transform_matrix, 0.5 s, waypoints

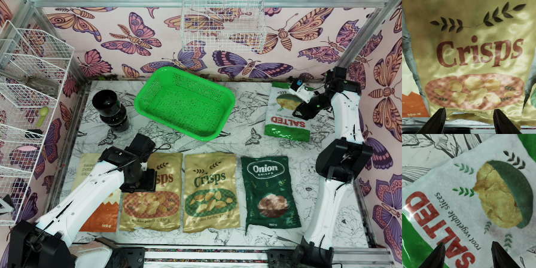R 549 -379 70, 28 29 -92, 71 -70 0, 54. L 220 212 102, 0 -2 -100, 1 -100 2, 53. Camera 19 14 897, 45 1 -89, 1 -100 0
right matrix: 0.645 0.712 0.279 0.549 0.652 -0.703 0.285 -0.379 0.399 -0.002 -0.917 0.070; gripper: 0.054
left matrix: 1.000 0.011 0.000 0.220 0.011 -1.000 -0.016 0.212 0.000 0.016 -1.000 0.102; gripper: 0.053

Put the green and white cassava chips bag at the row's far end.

right matrix: 0.618 0.735 0.279 0.551 0.659 -0.678 0.325 -0.371 0.428 -0.017 -0.904 0.062
left matrix: 1.000 0.013 0.003 0.221 0.013 -1.000 -0.021 0.211 0.003 0.021 -1.000 0.102; gripper: 0.054
